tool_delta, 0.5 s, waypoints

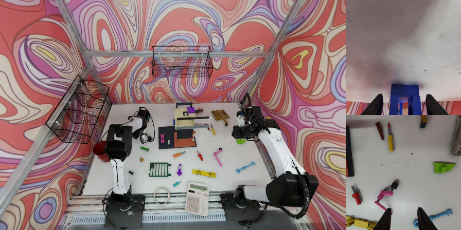R 369 694 433, -6 92 39, 100 6 2, 32. L -268 867 546, -46 86 22, -42 0 -91, 52. Camera 890, 1 77 64, 100 -1 0

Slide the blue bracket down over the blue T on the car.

R500500500500500500499 L500500501500500501448
